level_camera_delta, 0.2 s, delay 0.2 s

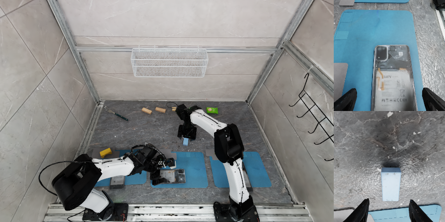R 127 843 512, 0 100 -1, 98 0 -19, 57. L 12 846 308, 71 71 0, 2 -1 -100, 92. Camera 891, 1 75 66, 100 -1 0

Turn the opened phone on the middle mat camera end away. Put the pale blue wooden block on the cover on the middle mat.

R503507507501500500499 L506508496500499501501
